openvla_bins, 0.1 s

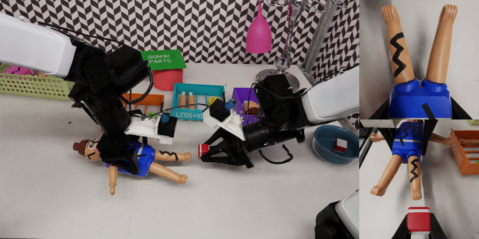R 59 74 561, -87 36 35, 3 -65 76, 22. L -88 81 545, 33 75 58, -16 65 -75, 60. Camera 480, 3 -76 -65

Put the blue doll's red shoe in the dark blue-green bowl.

140 126 127 118 144 134 0 128 128 128 128 128 128 51
